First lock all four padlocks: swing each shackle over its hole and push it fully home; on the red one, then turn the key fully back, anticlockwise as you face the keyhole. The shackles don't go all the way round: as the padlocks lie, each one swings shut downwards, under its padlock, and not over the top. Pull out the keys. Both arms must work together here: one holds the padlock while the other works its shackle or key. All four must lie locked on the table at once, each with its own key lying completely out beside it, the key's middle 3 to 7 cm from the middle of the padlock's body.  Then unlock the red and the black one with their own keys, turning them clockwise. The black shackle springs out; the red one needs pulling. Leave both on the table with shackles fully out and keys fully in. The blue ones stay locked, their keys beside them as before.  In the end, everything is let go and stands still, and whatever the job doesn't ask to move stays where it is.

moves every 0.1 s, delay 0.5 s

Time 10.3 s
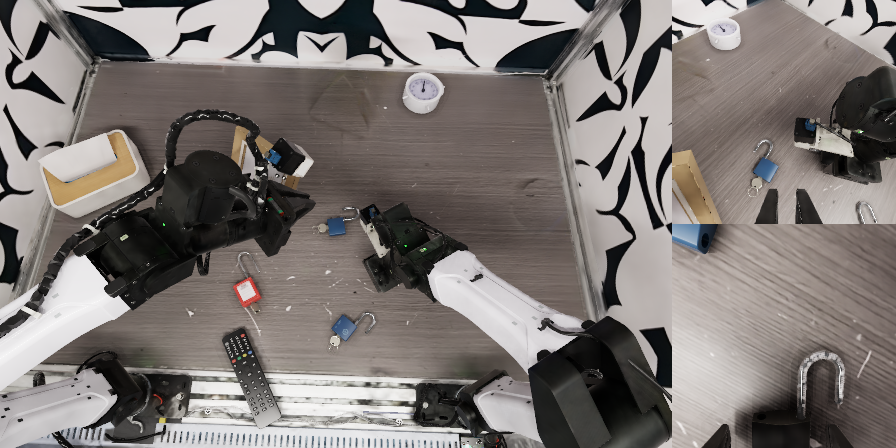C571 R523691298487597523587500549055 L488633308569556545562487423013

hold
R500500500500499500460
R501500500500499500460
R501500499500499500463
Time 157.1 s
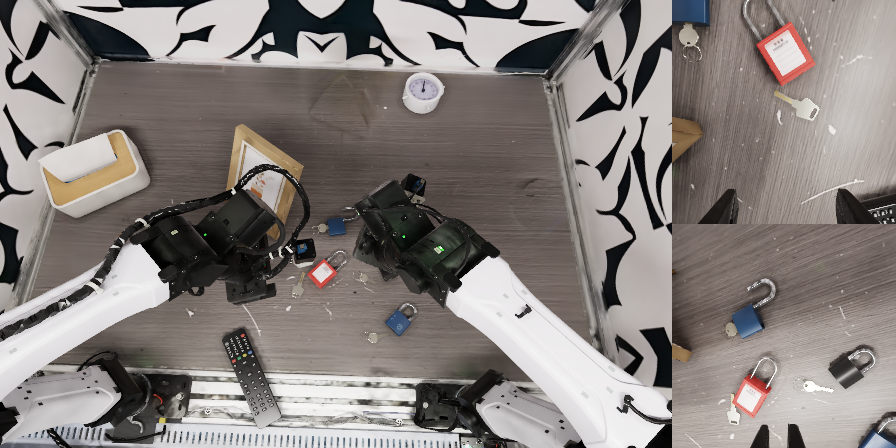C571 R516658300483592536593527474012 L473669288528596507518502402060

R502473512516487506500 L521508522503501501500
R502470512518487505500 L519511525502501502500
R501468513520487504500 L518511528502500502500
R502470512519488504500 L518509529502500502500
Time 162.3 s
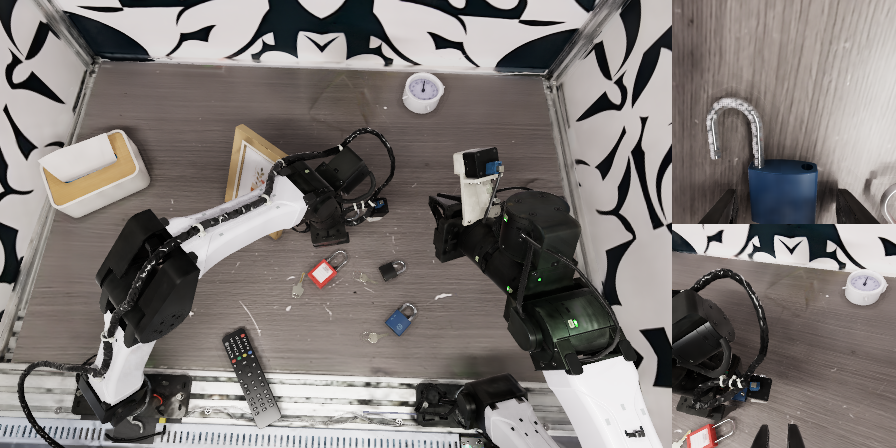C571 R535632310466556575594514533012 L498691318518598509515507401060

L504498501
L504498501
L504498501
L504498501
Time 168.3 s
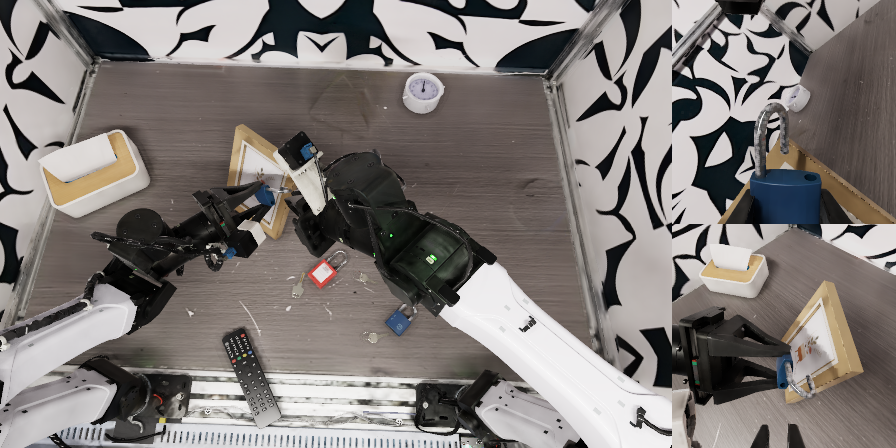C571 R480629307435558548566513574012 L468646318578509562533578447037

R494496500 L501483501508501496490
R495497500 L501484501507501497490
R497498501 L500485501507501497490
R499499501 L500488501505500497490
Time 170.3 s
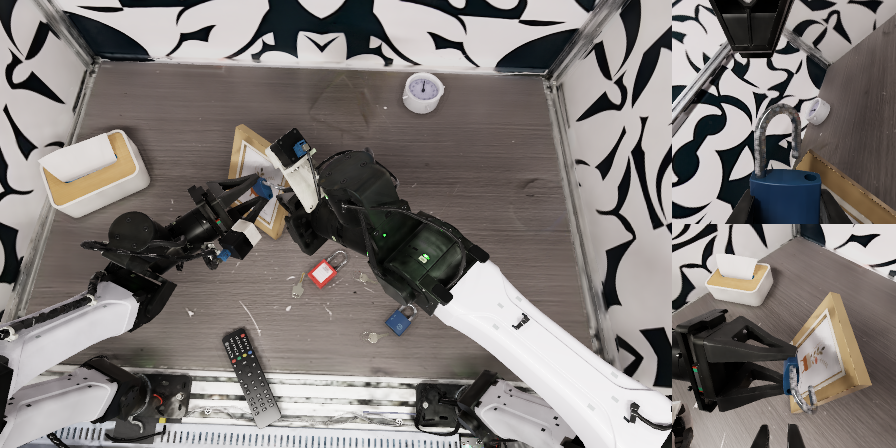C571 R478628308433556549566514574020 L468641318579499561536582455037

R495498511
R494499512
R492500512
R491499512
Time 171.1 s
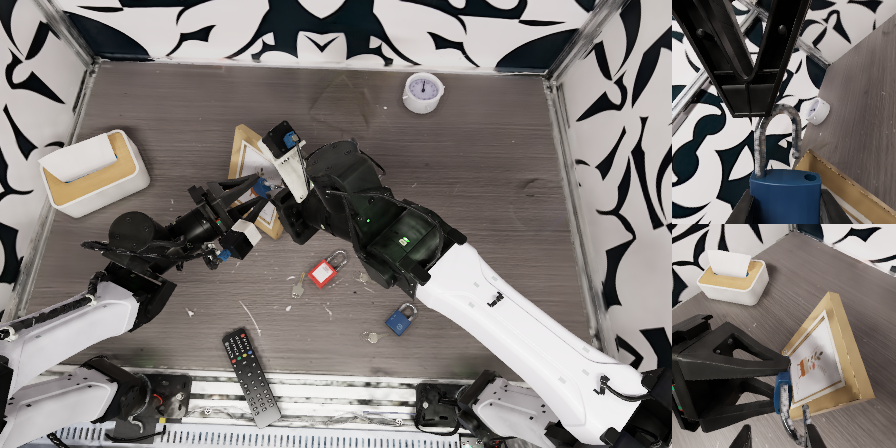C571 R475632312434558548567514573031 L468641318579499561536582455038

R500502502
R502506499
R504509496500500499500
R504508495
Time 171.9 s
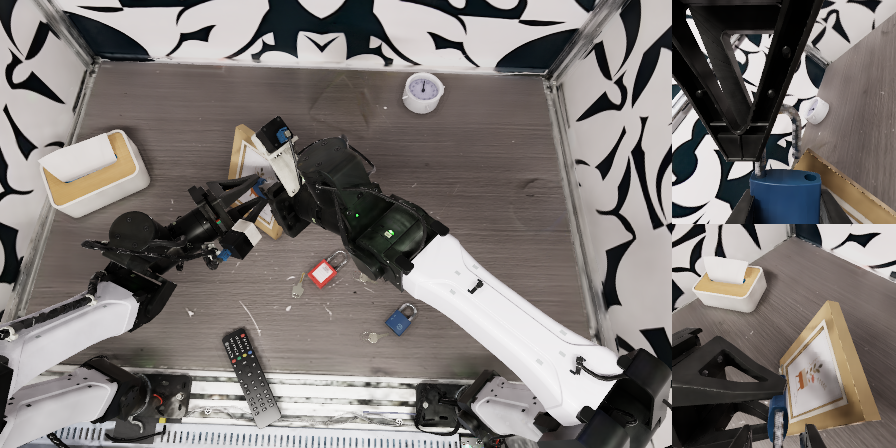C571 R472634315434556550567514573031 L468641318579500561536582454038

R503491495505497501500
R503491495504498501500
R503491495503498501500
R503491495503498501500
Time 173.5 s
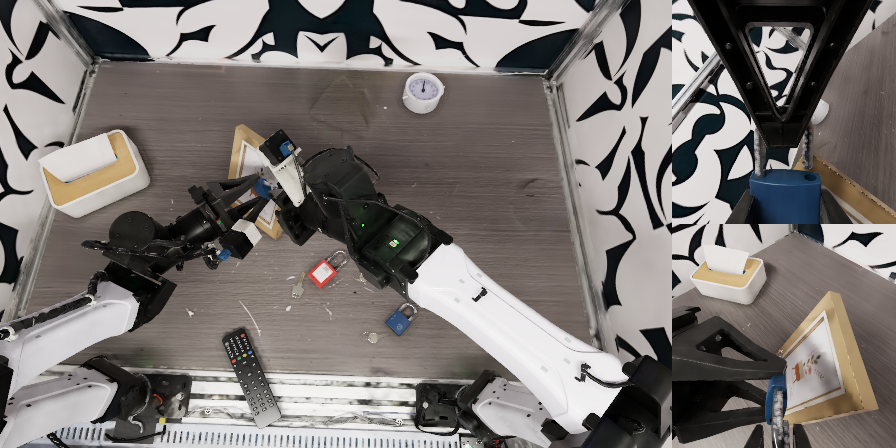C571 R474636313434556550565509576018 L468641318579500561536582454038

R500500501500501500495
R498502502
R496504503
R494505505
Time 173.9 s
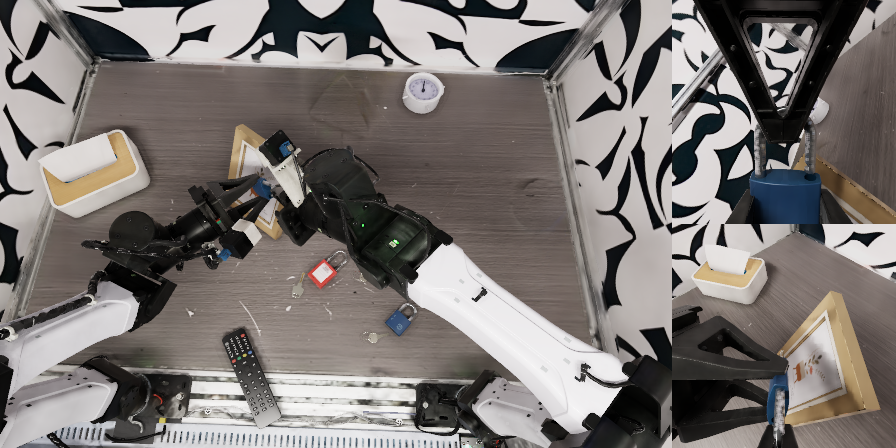C571 R474636313434556550565509576005 L468641318579500561536582454038

R493507506
R493506506
R493506506
R493506505
R493506505
R493506505
R494506504
R496504503 L501498499
R497502501 L502496497
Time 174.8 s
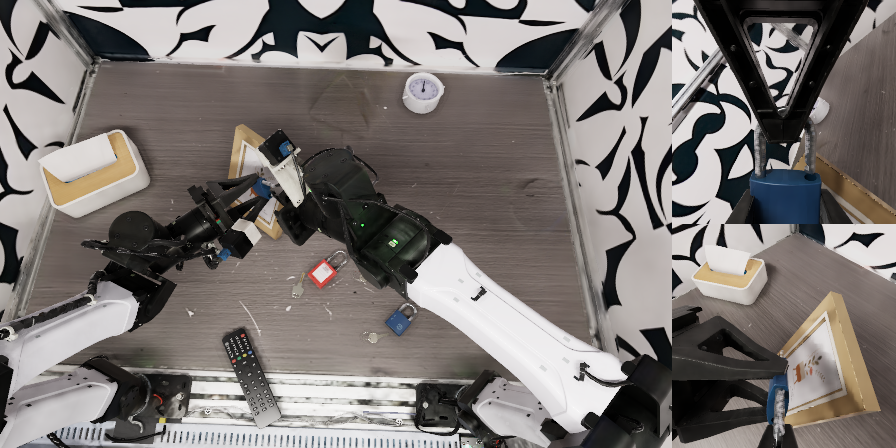C571 R474636314434556550565509576005 L468641318579500562536582455038

R498500500 L503495497
L503494496502502499490
L503494496502503499490
L503494496502503499490
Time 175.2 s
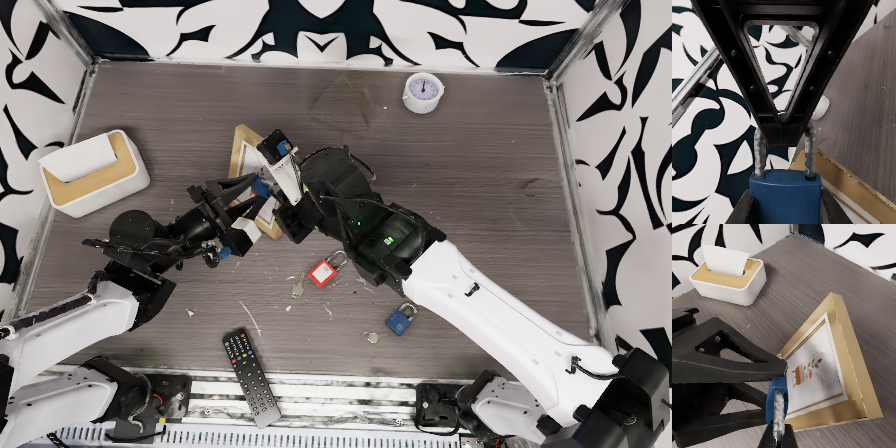C571 R473637315434556550565509575005 L467643319578502563536581454038

L504494496502503499490
R499499500498500501495 L504494496502503499490
R499499499497501502495 L504494496502503499490
R499500499496502502495 L503494496502503499490
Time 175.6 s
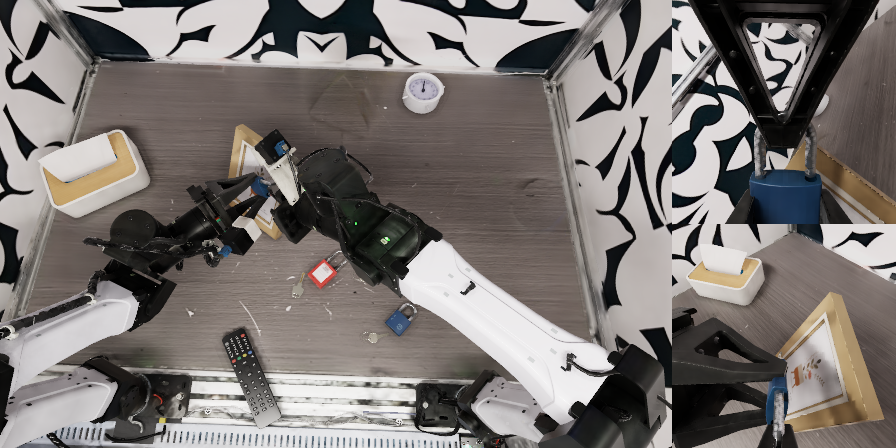C571 R472638315434556551566509575005 L467643320577502564536581454037

R499500499496502503495 L503494496502503499490
R499500499496502503495 L503494496502502499490
R499500499496502503495 L503494496502502499490
R499500499496503503495 L503494496502502499490
R498500499495503504495 L503495496502502499490
R499500499495503504495 L503495497502502500490
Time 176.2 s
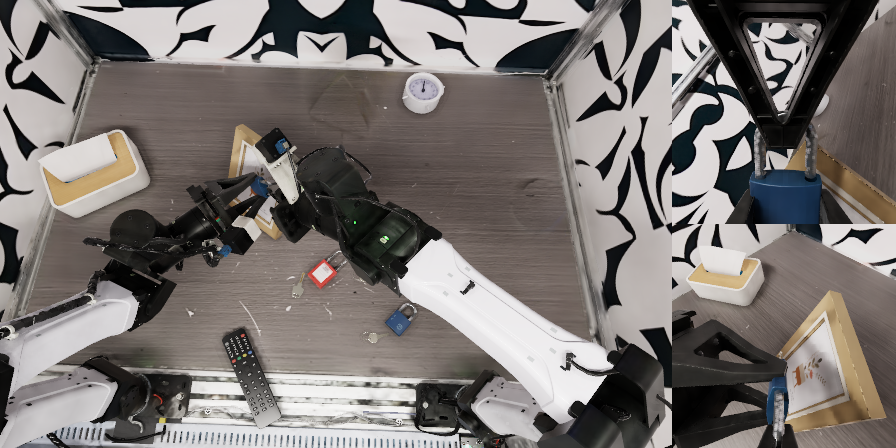C571 R472637315435556550567512573005 L467643320577502564536581453037

R499501500495502503495 L503496497
R499501500496502503495 L502497498
R499502500495503504495 L502498498
R498503501497502503495 L502498498
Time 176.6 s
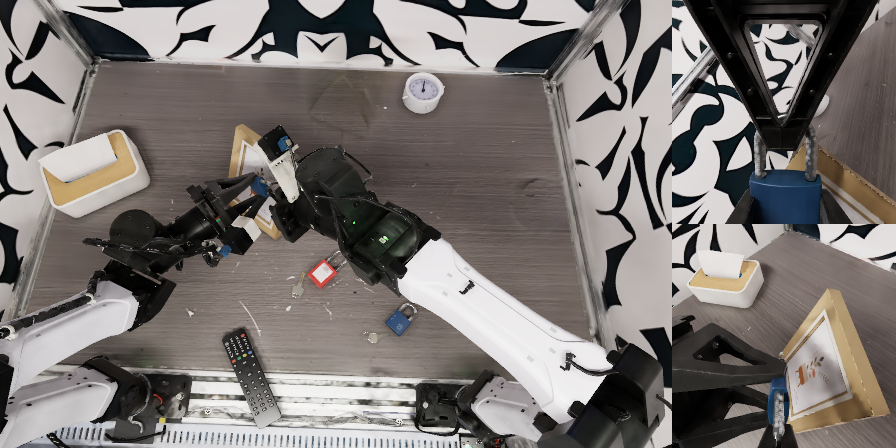C571 R472637315435556551569517570005 L467642319577501563536581454037

R498503502498500501495 L502498498
R497504503500499500495 L502498498
R496505503501498499495 L502498499
R497505503502497498495
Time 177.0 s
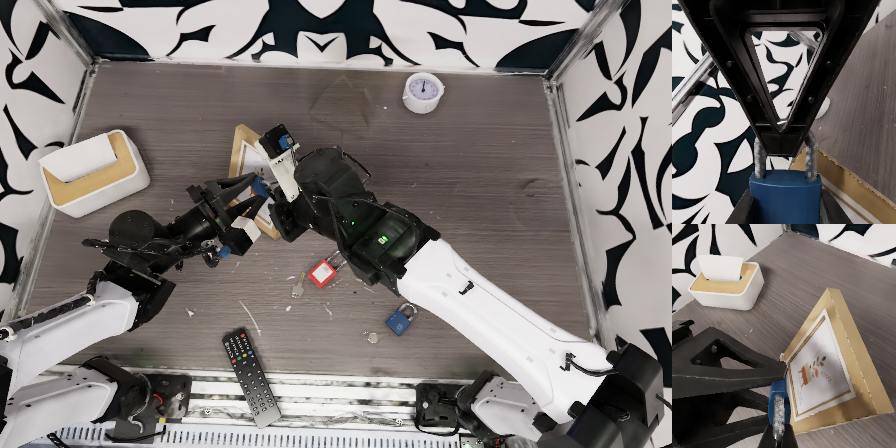C571 R472637315435556551570518569005 L467642319578501563537581454037

R497506504504496497495
R497506504504496498495
R497506504503497498495
R497506503502497499495 L502500499
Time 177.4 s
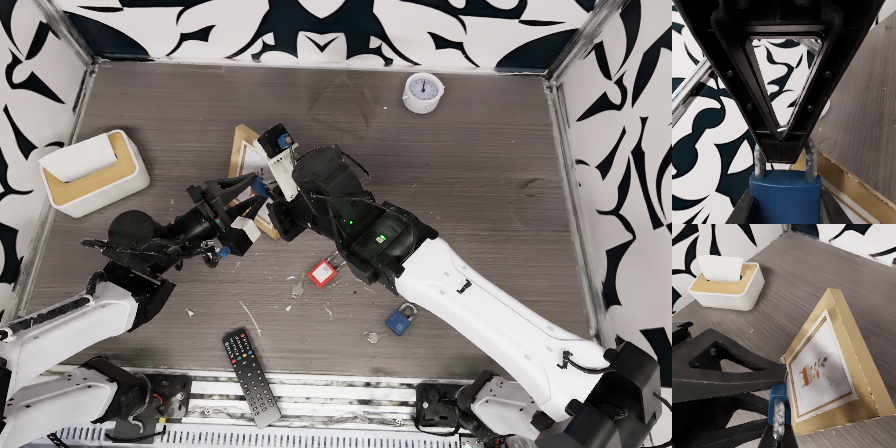C571 R471637315435556550570519569005 L467642319578501563537581454037

R497506503502498499495 L502500499
R497506503502498499495 L502500499
R497506503502498499495 L502500499
R497506503502498499495 L502500499
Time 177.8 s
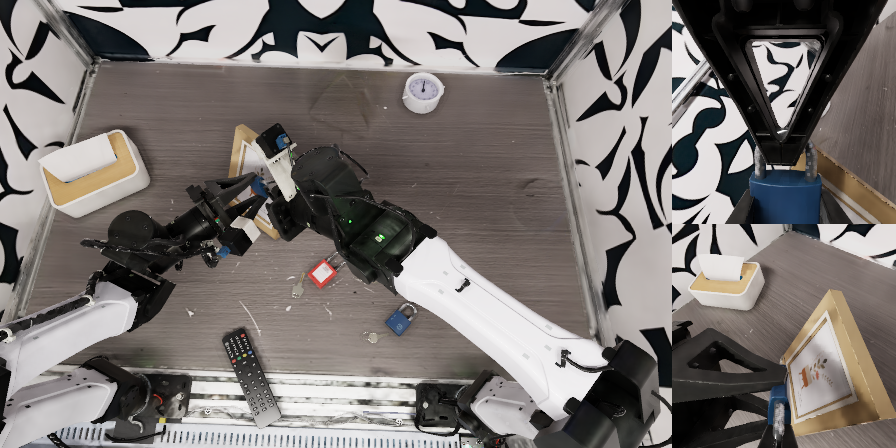C571 R471637315435556550569517570005 L467642319578501563537581454037

R497506503502498499495 L502500499
R497506503502498499495 L502500499
R497506503502498499495 L502500499
R497506503502498499495 L502500499
R498506503502498499495 L502500499
R497506503502498499495 L502500499
R497506503502498499519 L502500499
R497506503502498499519 L502500499
R498506503502498499515
R499504500 L497502504
R504501499 L489509511497493502490
R506496499 L486518516494490503490
R507497499 L487519515493490503490
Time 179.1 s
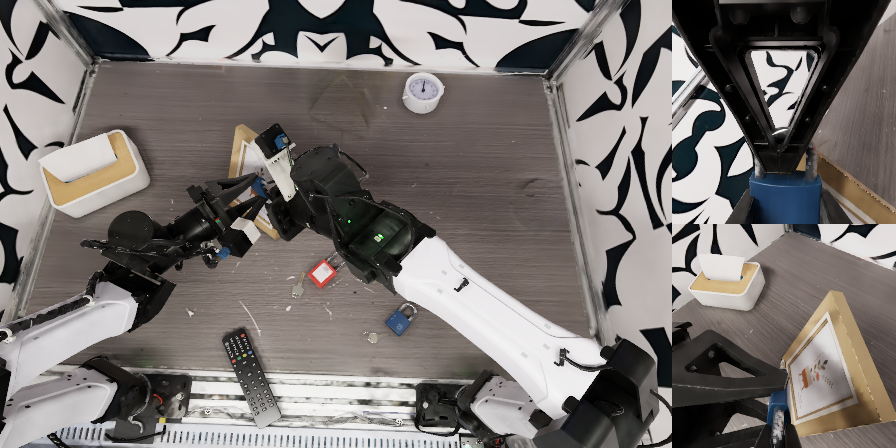C571 R470638316435556551569516570022 L468641318579500561536581454038

R509495497 L488519514493491502490
R510493495 L490518512493492502490
R511490493 L492516509494494502490
R513489492 L496513505496496502490
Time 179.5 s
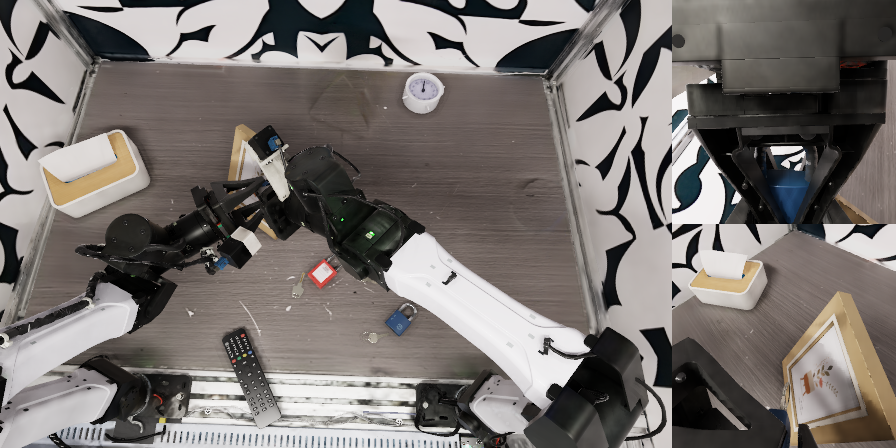C571 R468640316434556550567515573023 L471636314584494554534583456037

R517489490 L498508501497499501490
R520488488 L500506499
R522489487 L500503498498500499490
R522490486 L501502498497500497490
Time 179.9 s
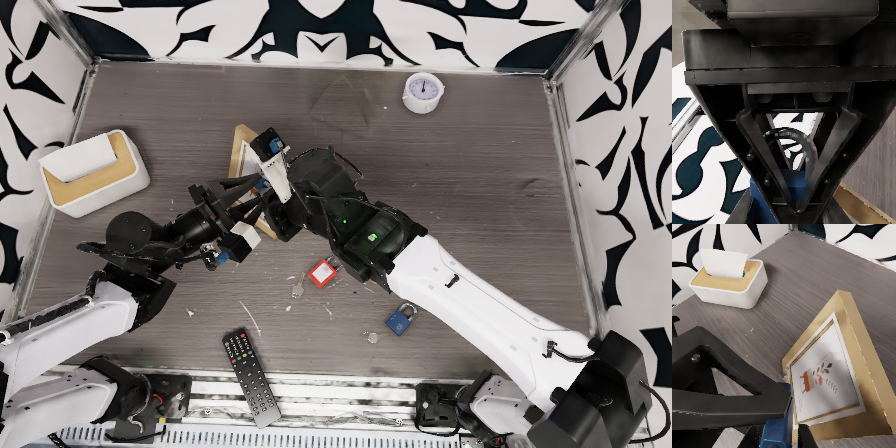C571 R469638315433555550567515573023 L469639318580498560536582455037

R519496488499501500506 L501500498493499493490
R515501490500501500506 L501498499489498490490
R511506493501501501500 L501496499485497485490
R506503497503501503500 L502495498483497482490
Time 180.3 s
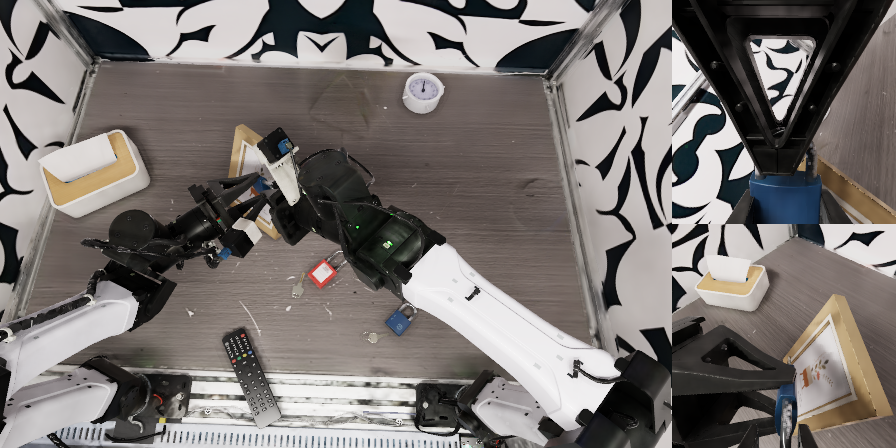C571 R474633312433554551567515573023 L468641318579500562536581454037

R504500499505501506500 L503494496482497480490
R502495500507502507500 L503493497481497479490
R501493501508502508500 L502490497482496478490
R501491502508502508500 L502489497482496477490
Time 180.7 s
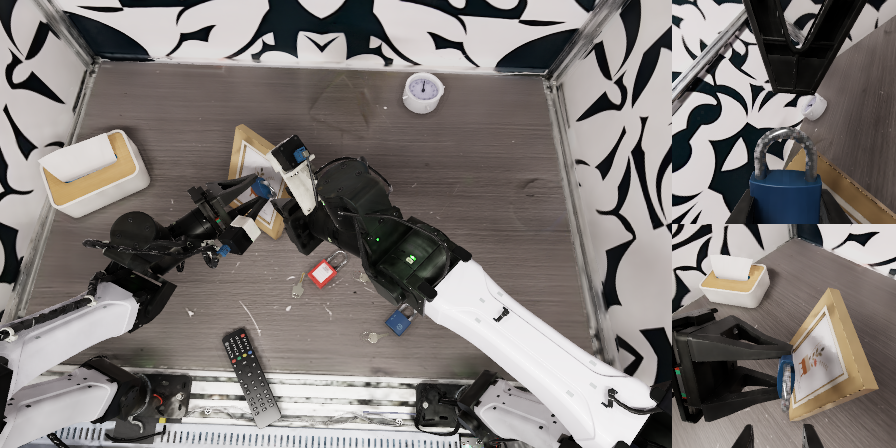C571 R477634309433554550567515573029 L467642319577501564542575449037

R501491503508503509500 L502489497482496477490
R502491503508503508500 L501488497483496477490
R501491502508503509500 L501487497483496476490
R501490502508503509500 L501488496483496476490
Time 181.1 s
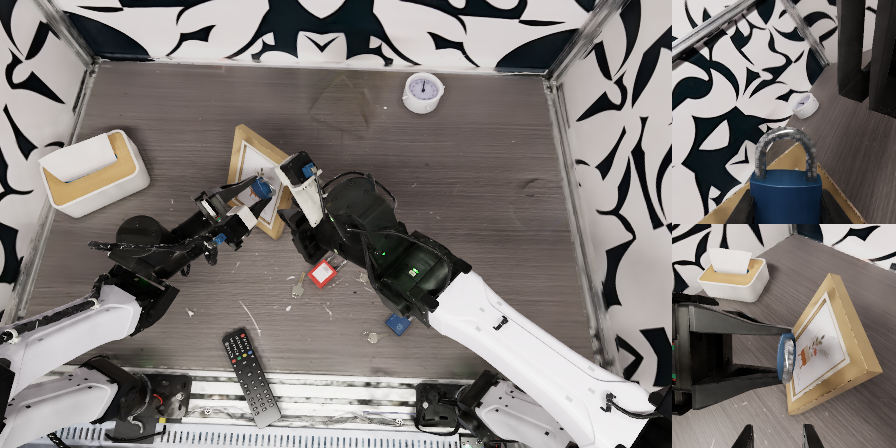C571 R479638307431550552566514574029 L468644319573503568557553437037

R501490502508503509500 L502488496483496476490
R500490501507503509500 L501488496484496476490
R500490501507503509500 L501488497484496475490
R500490500507503509500 L501488497485495475490
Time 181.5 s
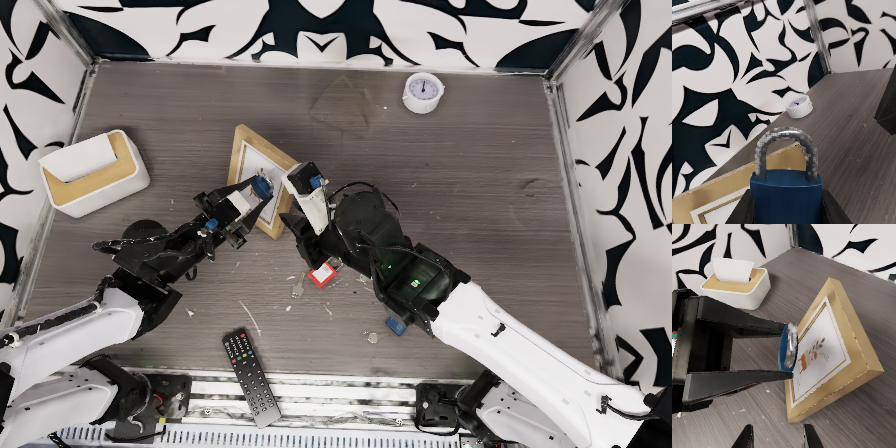C571 R479640307429545554566514574029 L468644319570503571567532433037

R500491501507503510500 L501488497485495475490
R500490501507503510500 L501487497486496475490
R500490501507503510500 L500487497486496474490
R500490501507503510500 L500487497486496474490
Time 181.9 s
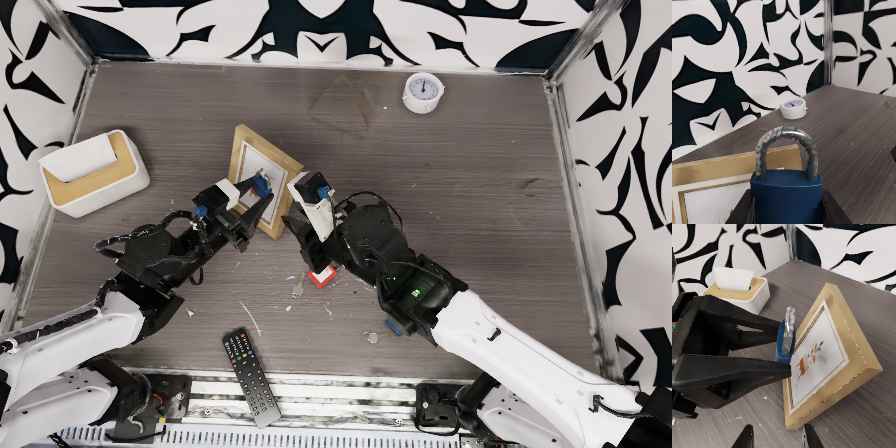C571 R480642306427538557565513575029 L468644319566503575574505433037

R500491500506503510500 L501487496487496474490
R501493501506503510500 L501486496487496473490
R500494501505503510500 L501486496487496473490
R500496502505503510500 L501486497488495473490
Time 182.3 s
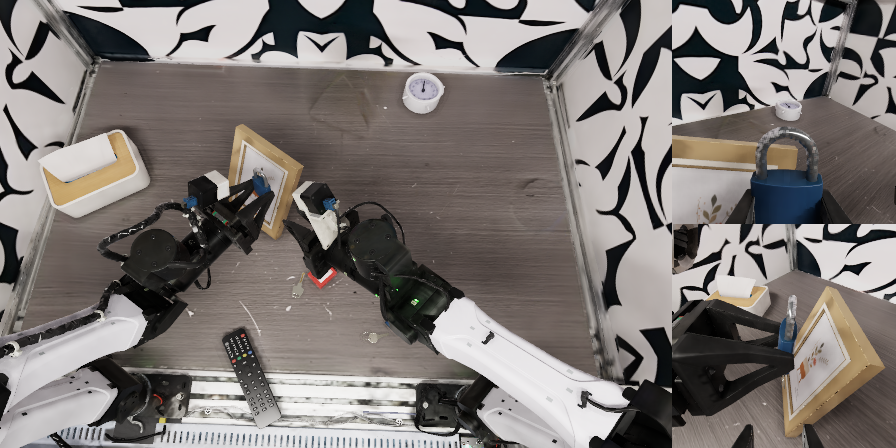C571 R480644306426530560565512575029 L468644319562504579577475441037

R499498502504503510500 L501486497488495473490
R500499501504503509500 L501486497489495473490
R500498501504503509500 L500486498489496473490
R500497501505503510500 L500486498489496472490
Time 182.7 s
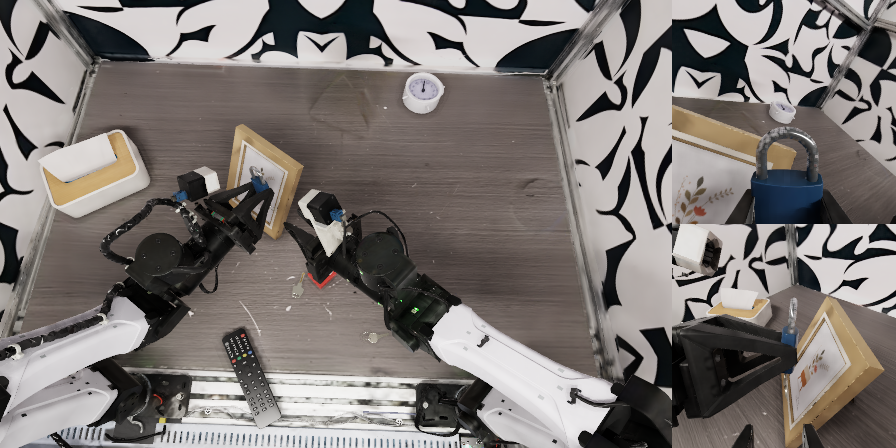C571 R481643305424522561565511576029 L468645319558504581572453450037

R500496502503503508500 L501486498493497479490
R500495503502503507500 L502486497497499485490
R500492503501503506500 L503486497500500491490
R500494503500502504500 L503486497502500494490
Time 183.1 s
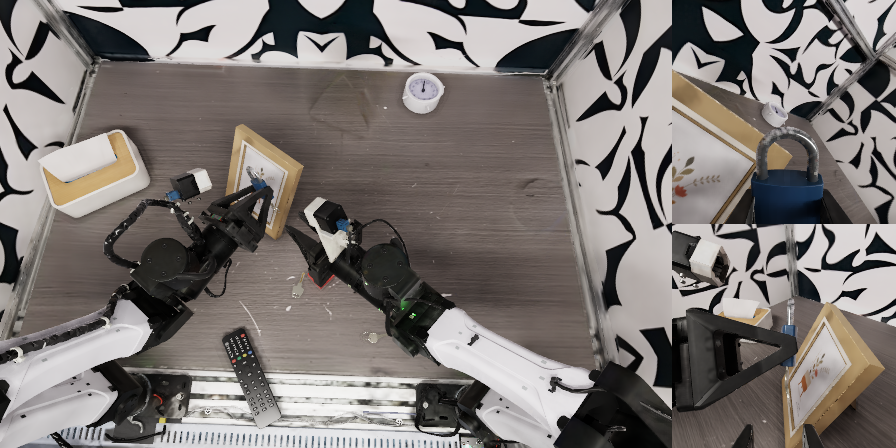C571 R481645304424515563564511576029 L468645319554504584562431463037

R500499502498502503500 L503486497503501495490
R500502502498502502500 L504486497503501496490
R500502502498502501500 L503486498503501497490
R500502502 L503487498503501497490
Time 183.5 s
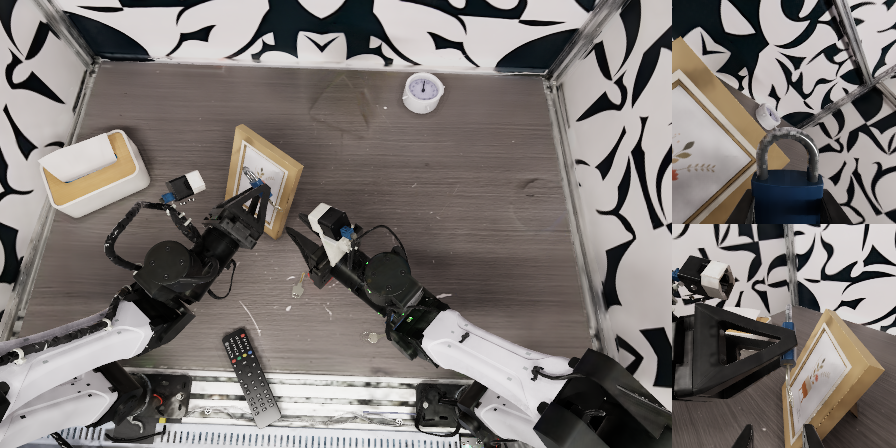C571 R481644304423509564564511576029 L467644319551504586553420472037

L501490499503501498490
L501493501
L501495501
L501495501
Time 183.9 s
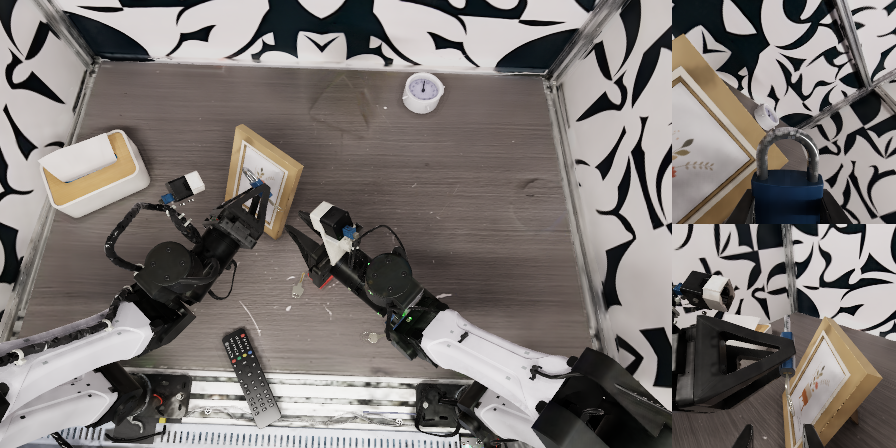C571 R481644304424508564565513575029 L468644318551503586551419472037

L501496501
L500497501
L500498501
hold
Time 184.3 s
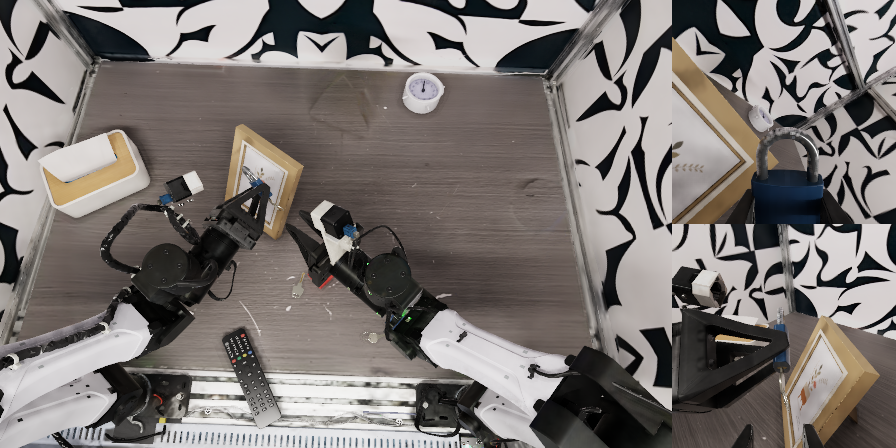C571 R481644305425508565566514574029 L468642318551501586550419471037

hold
hold
hold
hold
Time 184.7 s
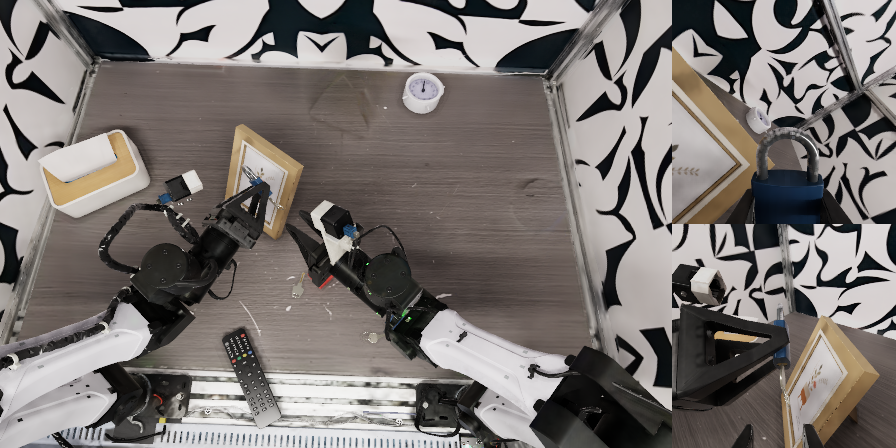C571 R481644305425508565566514574029 L468641318551500586550418470037

hold
hold
hold
R494498505502502499493
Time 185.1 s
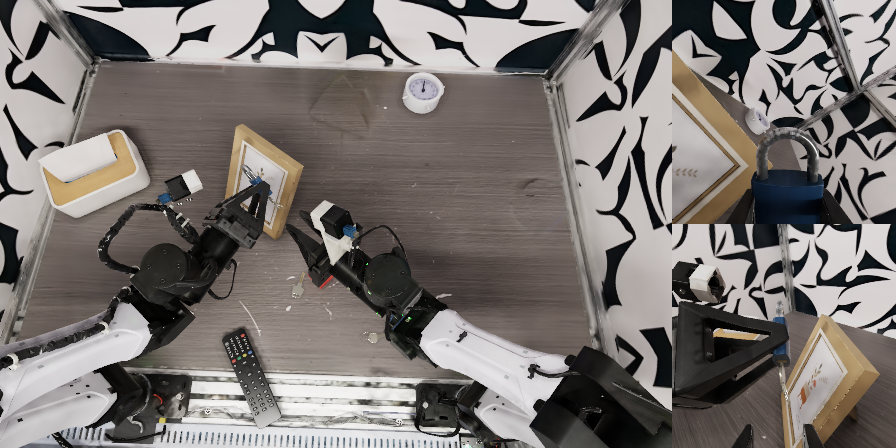C571 R481644305425508565566514574029 L468641318551499586549418470037

R489498509504503497493
R485498513505505496495
R487498515506506495500
R493498512505505496500
R495499511504504497500
R495500510503503498500
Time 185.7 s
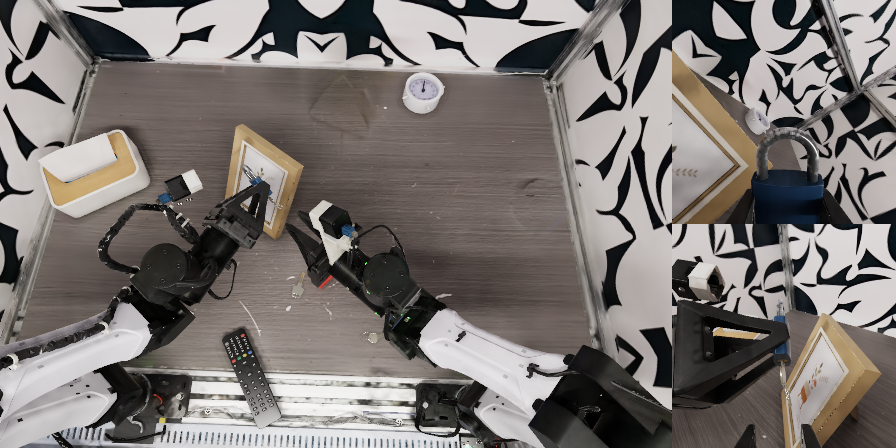C571 R478645306425509566566512574022 L468641318551499586550419470037

R493500510502503498500
R495499507502502499500
R496498506
R496499507
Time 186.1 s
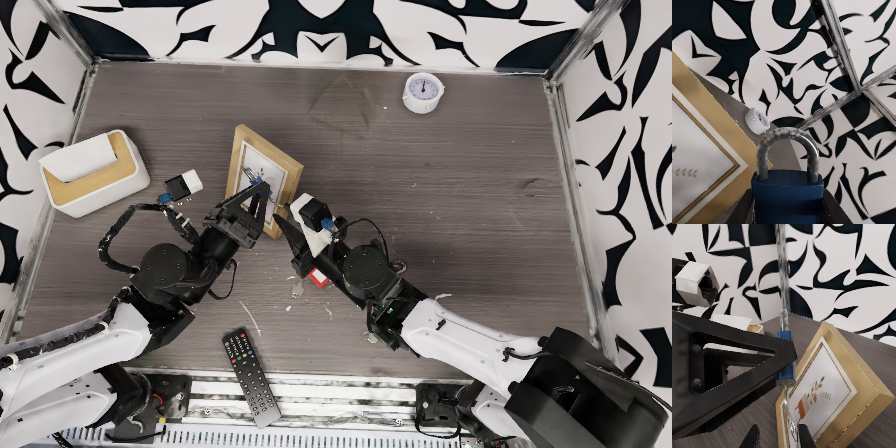C571 R475644309427509568569508572022 L468641318551499586550419470037

R495499508
R494498509
R497498506
R499498504
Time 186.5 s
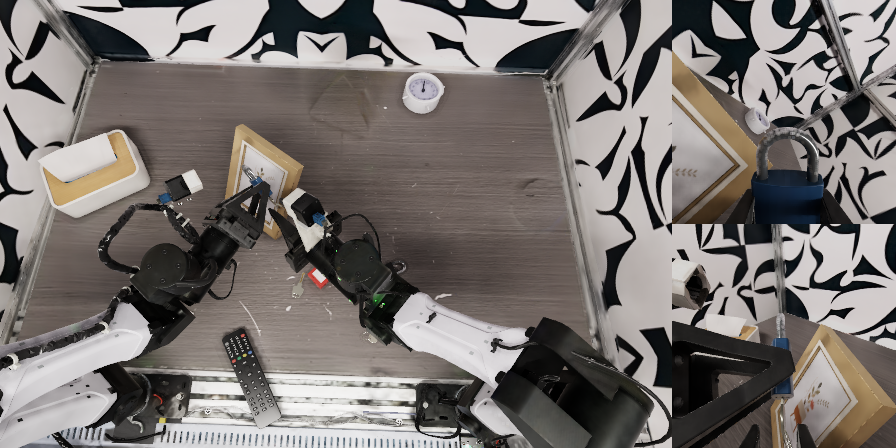C571 R473645311428509569570506571022 L468641318551499586550419470037

R501498503
R501498503
R501498503
R501498502
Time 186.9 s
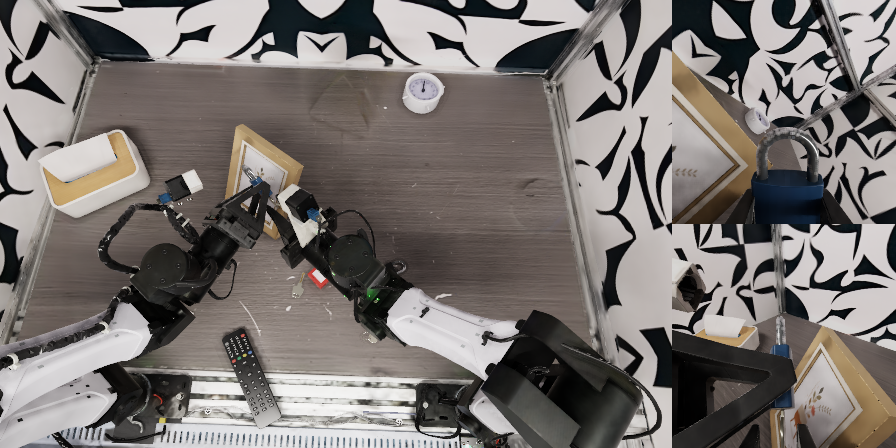C571 R471645313429510569570506571022 L468641318551499586550419470037

R501498502
R501498502
R501498502
R501498501
R500498500
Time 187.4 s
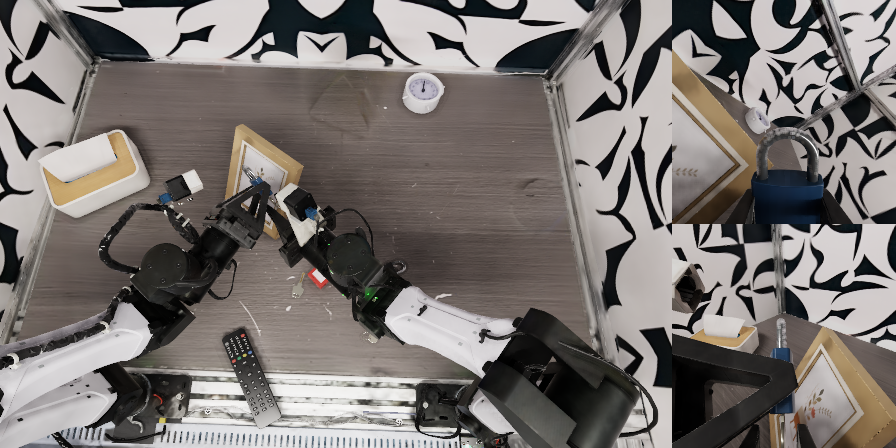C571 R471645313429510569570506571022 L468641318551499586550419470037

R500498500
R500498500
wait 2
R500500500500500500478
R500500500500500500478
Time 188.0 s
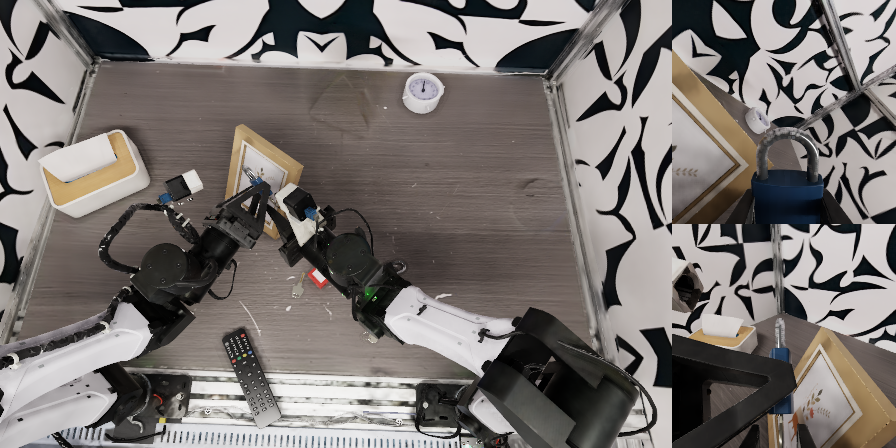C571 R471645313429509570570505571022 L468641318551499586550419470037

R500500500500500500493
hold
hold
hold
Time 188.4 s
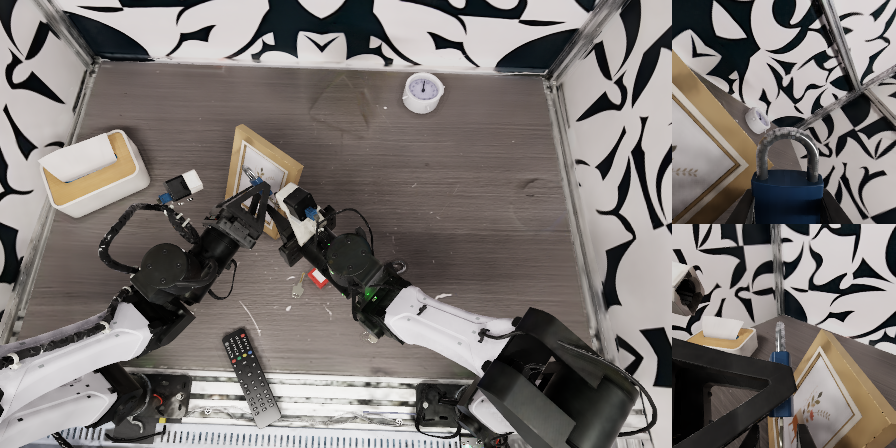C571 R471645313429509570570505571005 L468641318551499586550419470037

R502502497499500500499
R504504495499502501499
R506506494498503501499
R508508492497503501499
R509510491497504502499
R509511490496504502499
R508511491496503501499 L498499501
R508512491495503501499 L496499502
